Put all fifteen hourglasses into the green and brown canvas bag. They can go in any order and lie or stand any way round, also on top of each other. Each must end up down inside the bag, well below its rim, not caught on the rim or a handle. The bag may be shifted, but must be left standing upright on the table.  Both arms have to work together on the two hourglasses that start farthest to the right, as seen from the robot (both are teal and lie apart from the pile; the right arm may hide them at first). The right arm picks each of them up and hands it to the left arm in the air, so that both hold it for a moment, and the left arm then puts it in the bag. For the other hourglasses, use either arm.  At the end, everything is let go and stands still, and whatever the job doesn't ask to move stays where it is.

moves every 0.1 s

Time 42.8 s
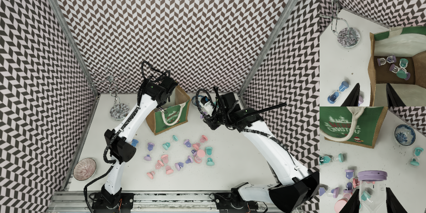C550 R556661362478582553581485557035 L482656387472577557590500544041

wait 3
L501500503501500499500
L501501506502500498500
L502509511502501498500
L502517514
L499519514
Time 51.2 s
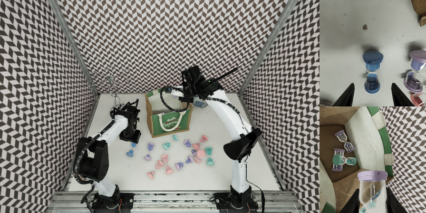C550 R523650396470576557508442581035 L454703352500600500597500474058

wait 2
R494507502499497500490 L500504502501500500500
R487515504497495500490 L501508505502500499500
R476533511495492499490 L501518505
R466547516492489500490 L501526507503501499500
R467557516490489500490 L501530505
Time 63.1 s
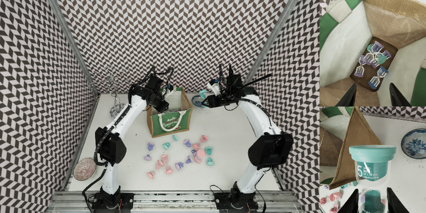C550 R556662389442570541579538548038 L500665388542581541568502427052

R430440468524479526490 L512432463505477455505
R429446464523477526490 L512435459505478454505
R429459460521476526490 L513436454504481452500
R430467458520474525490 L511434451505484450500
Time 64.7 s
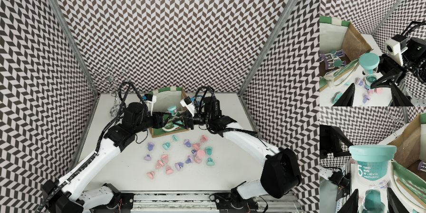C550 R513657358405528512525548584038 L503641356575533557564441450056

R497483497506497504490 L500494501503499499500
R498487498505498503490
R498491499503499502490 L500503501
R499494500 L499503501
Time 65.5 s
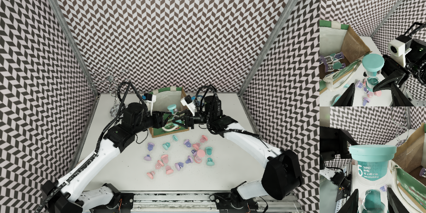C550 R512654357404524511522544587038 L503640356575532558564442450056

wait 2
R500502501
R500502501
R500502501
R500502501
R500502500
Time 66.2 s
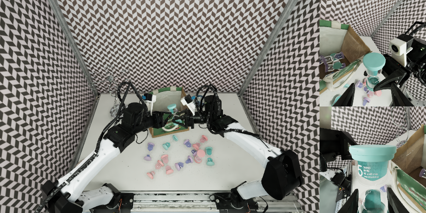C550 R512653357404524512522544587038 L503640356575532558564442450056

R500502500
R500502501
R500502501
R500502500
R500502500
R500501500 L504499504
R500499499500500500490 L508499508501499499500
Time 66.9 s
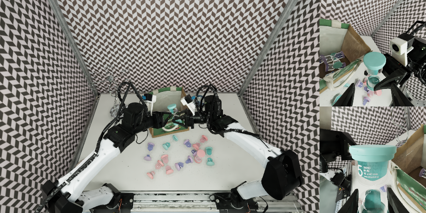C550 R512653357404524512522544587038 L503641356575533558564442450056

L516502514
L524502519
L525499520503500498500
L522496519503500497500
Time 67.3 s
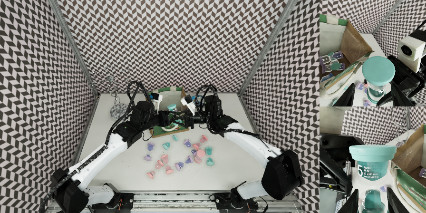C550 R512653357404524512522544587038 L509646361574536557566442451056

L515493514504499496500
L511490509504499496500
L507489506503499496500
L505489505503499497500
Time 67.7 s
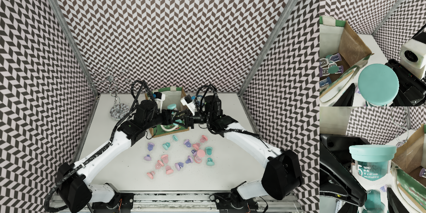C550 R512653357404524512522545587038 L512646363574535557565443450056

L504490504502499497500
L503492503502500497500
L503493503502500497500
L503493503502500497500
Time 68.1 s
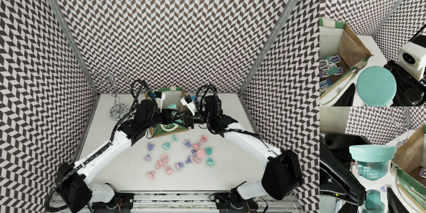C550 R512653357404524512522545587038 L512645363574534558565443450056

L503494502501500497462
L502496502500500498462
L501497501500500499480
L500498501500499499483
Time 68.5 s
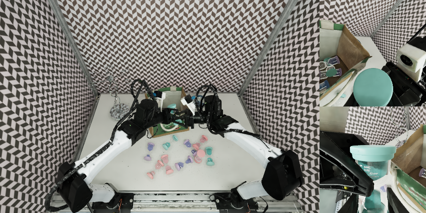C550 R512653357404524512522544587038 L513645363575532558564442449035

L500499501500500499483
L500499501500499499484
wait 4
R500500500500499500521
R500501499500499500521
R500501500500499500516
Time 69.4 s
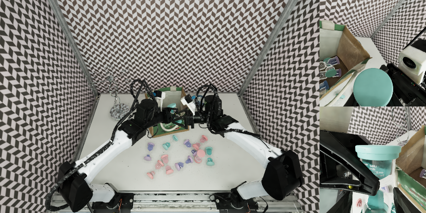C550 R512652357404524511521544587057 L513644364575532559564441451035

R500503501
R500503501 L500500498
R500503502 L500501497
R506507500499503497500 L500501498
R512511498498504494500 L500501498
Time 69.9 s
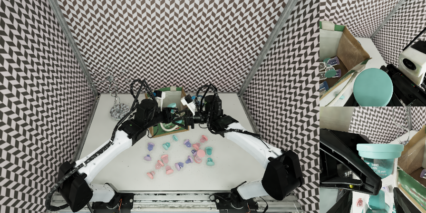C550 R512653356404524511521544587057 L513644364574531559564441451035

R526516492494509490500 L499501498
R537521486491512486500 L500501498
R548531481483517483500 L493505500503501510490
R552542476477520480500 L487510502506500519490
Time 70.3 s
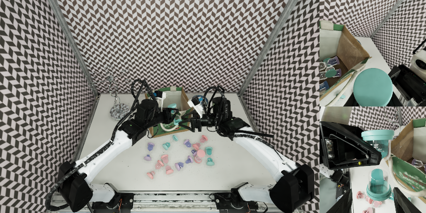C550 R522652352408533520534545583058 L513645364574533558565444449035

R554557475470523478500 L477507505512500531490
R554566476466525476500 L470502508517500539490
R555571476463527475500 L465500512518503546490
R555572475462528474500 L461505515517504551490
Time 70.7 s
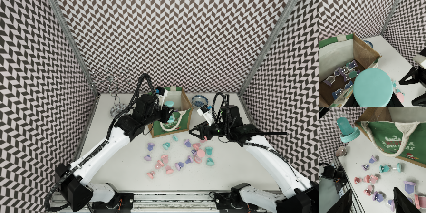C550 R536664345422556528560553560058 L506640366563543564577478440035

R555572474463528473500 L458514518512506556490
R556571472465528472500 L456522518507508558490
R557570471466527471500 L454528521501512559490
R558568470468527470500 L452531522497515558490
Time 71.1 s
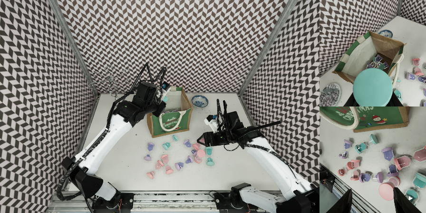C550 R550680339445580524583549527058 L496640375541561568571525434035

R554564471470525470495 L454534526492517554490
R551563472471523470495 L457537528489519551490
R543557475474519473500 L464536525488517542490
R536550476477515476500 L469535521488515534490
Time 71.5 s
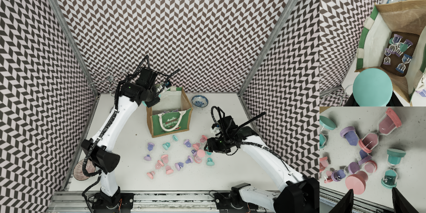C550 R562695333470595512596530501053 L486645388521577561544548424035

R527538479483511482500 L477528510489510524490
R521529481486508486500 L483519506492507516490
R515521483490505490500 L487514499494503510490
R511516485491504493500 L490511496494501507490
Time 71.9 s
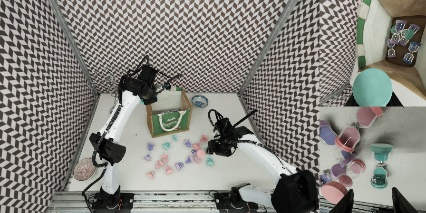C550 R565700332480598507598521494053 L483649392514581557531551420035

R510514486492503494500 L491510496495500505490
R509513487492503495500 L492510497495499503490
R509513487492502495500 L493511497495499503490
R508513487492502495500 L493511497495498503490
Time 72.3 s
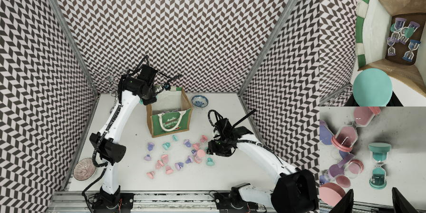C550 R566701331481598505598519492053 L482649391513582556530551419035

R507511488493502496500 L494510497496499502490
R505506491496502497500 L497508499497499502490
R503502495 L498505499
R501500498 L499504499
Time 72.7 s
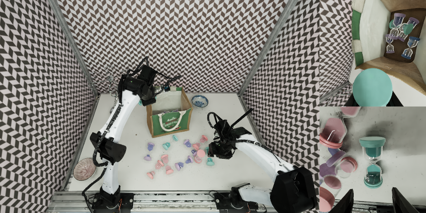C550 R567703329484599501598515490053 L481651391511584554529549418035

L500503500
hold
hold
hold
hold
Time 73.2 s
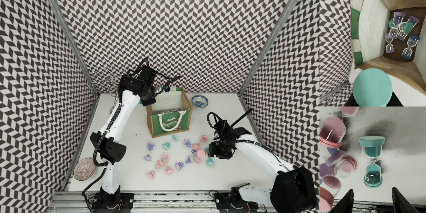C550 R567703328485599500598515489053 L481651391510584553529548418035

hold
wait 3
R499502502 L509496504503503501490
R499504504502500501500 L516494508506507503490
R497509506 L540495514509513502490
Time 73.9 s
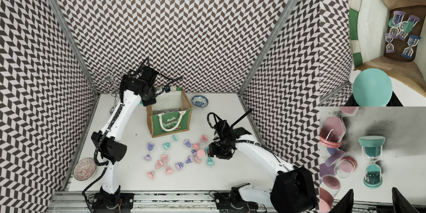C550 R567704328485599501598515490053 L483652392510584553526550417035

R496513508503501501500 L562494518512519501490
R495518508503501501500 L562514517504516498490
R495523508503501501500 L549536516495510496490
R495524507 L524550511487503496490
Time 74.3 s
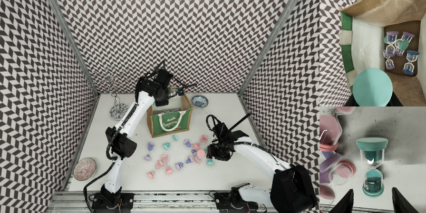C550 R567709328484599502598516490053 L500661396517584552512550414035

R495524507 L507554508483499496490
R496520507 L500546502483497496490
R496518507502501500500 L497542497482496497490
R497514506 L497544491481498499490
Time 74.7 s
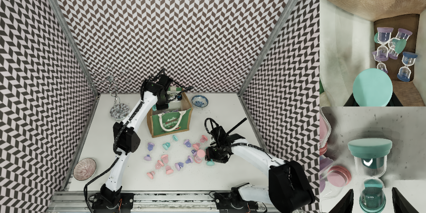C550 R566715328484599502598516489053 L500678399515592538514536408035

R498512505500501500500 L498544487481499500490
R499510504 L498543484481500501490
R500508503 L498542482482502502490
R500506502 L497545482482504502490
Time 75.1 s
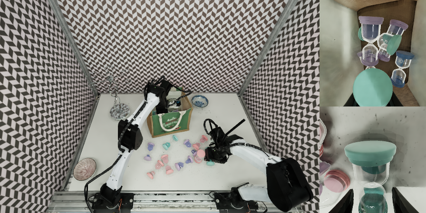C550 R565717328484599502598516489053 L499693397511597523513521403035

R500505502 L497545483482507502490
R500504502 L496541485484508501490
R500504502 L496536486486509500490
R500503502 L497523488490507499490
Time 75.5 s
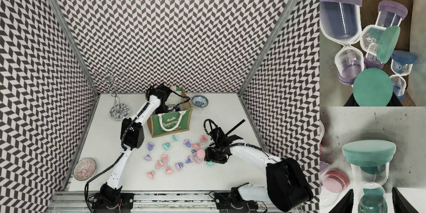C550 R566717328484599502598516489053 L497705394509599509507509401035

R500503502 L498515490492505499490
R500503502499500500465 L499510493494503499518
R500502501500500500465 L499507494495502499518
R500501501500500500483 L499504495496501499514
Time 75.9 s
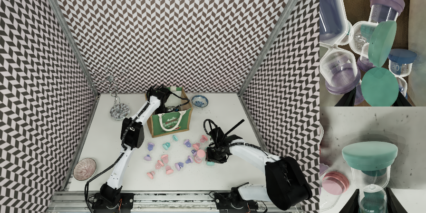C550 R565718328484599502598516489035 L497708393509599506504506400052

R500501500500500500484 L500502494496501498500
R500501500500500500484 L500501494496501498500
R500501500500500500484 L500502494496501498500
R503494495497499499490 L498497496499497501500
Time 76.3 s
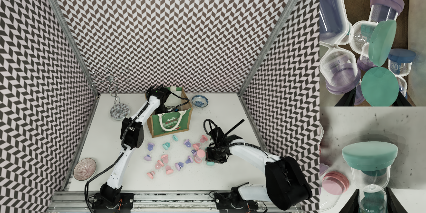C550 R565718328484599502598516489035 L497708393510599506504505400052

R505487490495499498490 L496492499501494503500
R501465514507495503490 L497477503506490503500
R497444539520492508490 L498463506511487504500
R486435562534489515490 L502448509516487500500
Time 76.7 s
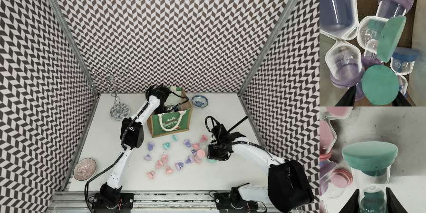C550 R566711333482598508598519492035 L496707394507599508511508401052

R476437570541486520490 L507434510519488496500
R459444558541481523490 L510423510520489490500
R446444551541478525490 L511419511520489485500
R434439539542475527490 L510421509517489481500
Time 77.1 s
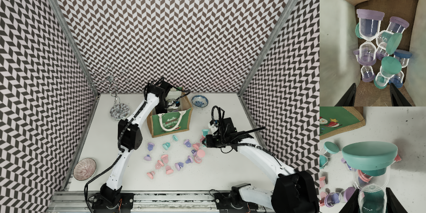C550 R557699349461585536592536515035 L498691396513596523520521404052

R427436528541473528490 L510424505514490477500
R427434519540473527490 L509425497510489473500
R430431515539475527490 L506425491507488469500
R436430511538478526490 L504422478504487465500
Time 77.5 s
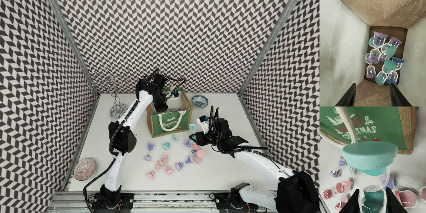C550 R538689353434561545575546547035 L499674395530590531534520408052

R441429508536480526490 L506419467503487462500
R447431505533483526490 L508422453501488461500
R451434504531485526490 L510424445500490460500
R456436502528487526490 L511434437499493461505
